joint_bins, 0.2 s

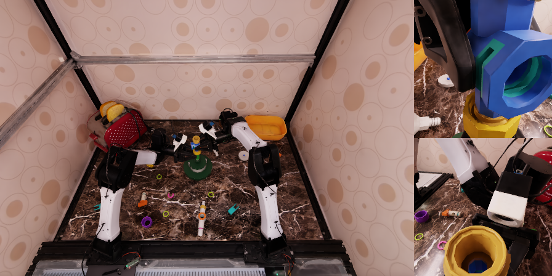R joints 22 130 114 -62 -76 -75, 400 -15 194, -23 95 -22, 97 22 -5, 31. L joints -19 129 75 35 80 14, 398 -2 127, -16 -99 -5, -98 15 8, 28. Camera -131 -52 878, 64 -1 -77, -1 -100 1

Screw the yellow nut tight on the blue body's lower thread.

128 129 130 126 126 126 59 128 129 128 134 128 125 76
